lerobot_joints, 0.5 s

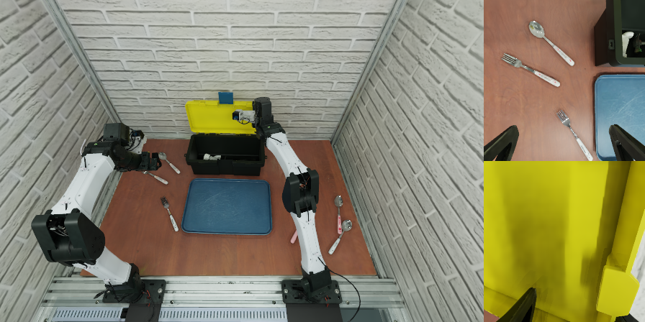R joints 18 137 136 -17 15 -86, 666 -136 281, 95 4 -31, 31 1 95, 62. L joints 4 93 89 -58 9 2, 398 307 218, 47 -12 -88, -3 -99 12, 90. Camera -121 -58 895, 62 -1 -78, 0 -100 1
{"right_j1.pos": 18.4, "right_j2.pos": 136.7, "right_j3.pos": 135.9, "right_j4.pos": -16.9, "right_j5.pos": 15.2, "right_j6.pos": -85.8, "right_grip.pos": 67, "left_j1.pos": 4.3, "left_j2.pos": 93.1, "left_j3.pos": 89.1, "left_j4.pos": -58.1, "left_j5.pos": 8.6, "left_j6.pos": 1.9, "left_grip.pos": 98}

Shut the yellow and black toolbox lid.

{"right_j1.pos": 18.7, "right_j2.pos": 134.1, "right_j3.pos": 131.2, "right_j4.pos": -15.3, "right_j5.pos": 15.8, "right_j6.pos": -85.7, "right_grip.pos": 67, "left_j1.pos": 4.3, "left_j2.pos": 93.1, "left_j3.pos": 89.1, "left_j4.pos": -58.1, "left_j5.pos": 8.6, "left_j6.pos": 1.9, "left_grip.pos": 100}
